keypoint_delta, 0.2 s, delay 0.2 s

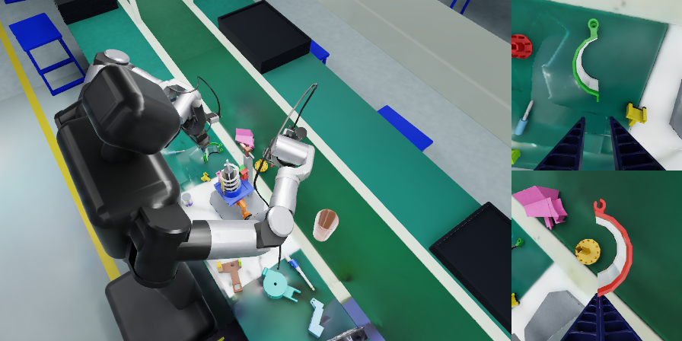R 75 1064 713, -13 85 51, 93 28 -24, 3. L -222 1113 813, 10 99 10, 69 1 -73, 27. Camera 1228, 0 84 53, 100 0 0

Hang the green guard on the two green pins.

R500500500504501499496499501 L499507500504501497498501504
